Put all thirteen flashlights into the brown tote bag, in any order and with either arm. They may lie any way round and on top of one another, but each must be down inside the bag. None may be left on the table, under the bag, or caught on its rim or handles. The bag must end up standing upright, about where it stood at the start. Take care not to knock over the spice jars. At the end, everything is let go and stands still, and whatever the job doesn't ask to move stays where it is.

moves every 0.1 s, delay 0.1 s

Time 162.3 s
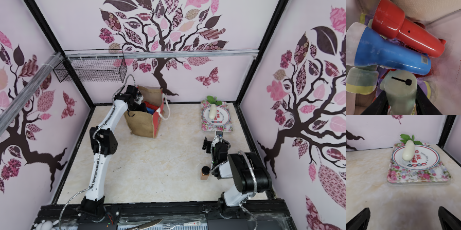C550 R561706373507533594600502492094 L453697418535587534594466493036

L500502498
L499506498
L499509497
L500509498
L500508498
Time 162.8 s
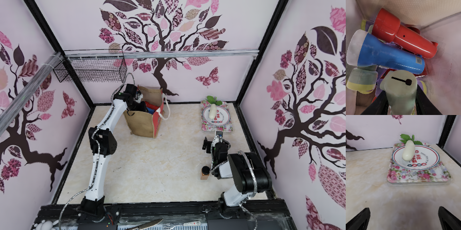C550 R561706373507533594600502492094 L453695418535587535593465492036

L500506499
L500505499
L500505499
L500503500
L500502500
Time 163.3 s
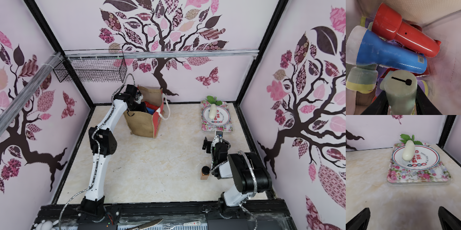C550 R561706373507533594600502492094 L453696418535587535594465493036

L500502500
L500502500
L500509500498500501490
L500516500497500501490
L500522500496500501490
L500527499495500502490
L499531499494500502490
L499533499494500502490
L499527499495500502490
L499521499496500501490
L499517500497500501490
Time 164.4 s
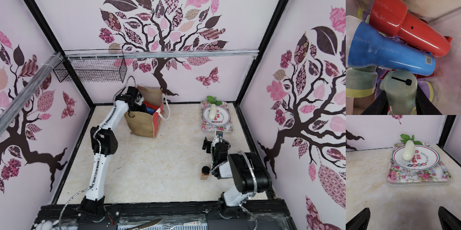C550 R561706373507533594600502492094 L453700417534588532594466494036

L499517500497500501490
L499517500497500501490
L499517500497500501490
L499516500497500501490
L499512501
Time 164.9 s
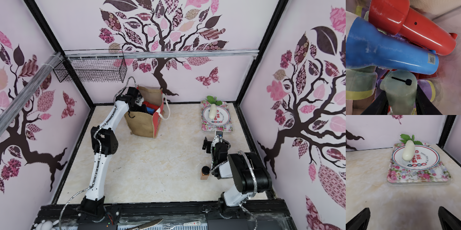C550 R561706373507533594600502492094 L453702417534589531594466494036

L499511501
L499511501
L499511501
L499511501
L499501501501500500532
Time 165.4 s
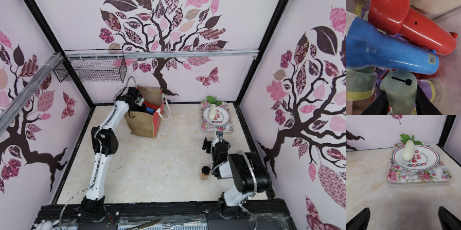C550 R561706373507533594600502492094 L453702417534589530594466494036

L499490501503500500532
L499491501502500500527
L499487501
L498479502504499500500
L496473502505498500500
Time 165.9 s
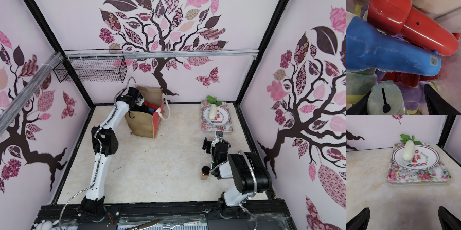C550 R561706373507533594600502492094 L453703418534589531594466494066

L496450520518495499500
L497424539531492498500
L503406544540493500500
L510393541545496501500
L506398519538501508500
